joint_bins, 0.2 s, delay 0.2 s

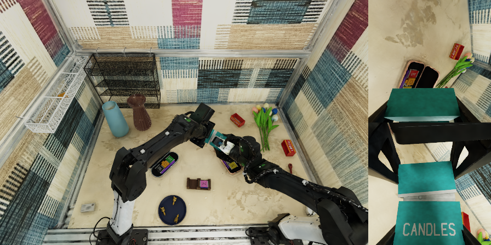R joints 28 74 36 16 -2 -40, 352 -112 165, 79 46 -41, 61 -55 56, 70. L joints -43 114 106 -46 -2 -96, 385 -49 182, 44 -37 -82, 67 -47 57, 69. Camera -108 54 875, 63 0 -77, -1 -100 -1

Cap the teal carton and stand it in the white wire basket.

128 128 128 129 128 129 175 127 128 128 128 127 128 174
